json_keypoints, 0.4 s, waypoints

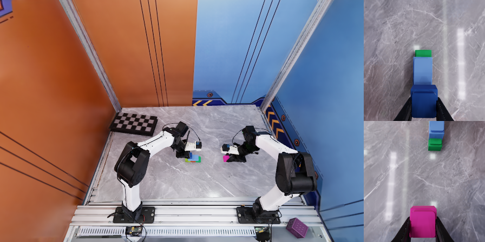R 275 -197 80, -2 57 -82, 100 1 -1, 31. L 299 34 74, -2 -44 -90, -100 1 2, 31. Camera -121 59 900, 64 1 -77, 1 -100 -1
{"right": {"points": [277.4, -265.4, 179.1, 250.0, -197.5, 80.8, 301.0, -197.0, 80.1]}, "left": {"points": [301.7, 86.2, 182.3, 274.1, 34.0, 74.9, 324.7, 33.4, 74.1]}}

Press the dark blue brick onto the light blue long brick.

{"right": {"points": [277.2, -265.5, 179.1, 255.5, -197.6, 80.6, 294.9, -197.2, 80.0]}, "left": {"points": [301.0, 84.8, 181.9, 278.4, 32.1, 74.7, 317.1, 31.5, 73.8]}}
